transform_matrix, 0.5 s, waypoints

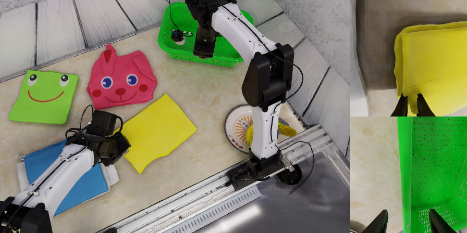R 454 -320 137, 20 -15 -97, 79 -56 25, 55. L 254 91 28, 8 -26 -96, 24 -93 27, 9. Camera 4 2 809, 34 -15 -93, -42 -91 0
right matrix: 0.581 0.789 0.200 0.454 0.814 -0.560 -0.153 -0.320 -0.009 0.252 -0.968 0.137; gripper: 0.055
left matrix: 0.967 0.243 0.078 0.254 0.255 -0.932 -0.256 0.091 0.011 0.268 -0.963 0.028; gripper: 0.009

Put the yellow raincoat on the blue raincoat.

left matrix: 0.969 0.237 0.066 0.243 0.247 -0.934 -0.258 0.112 0.001 0.267 -0.964 0.096; gripper: 0.000
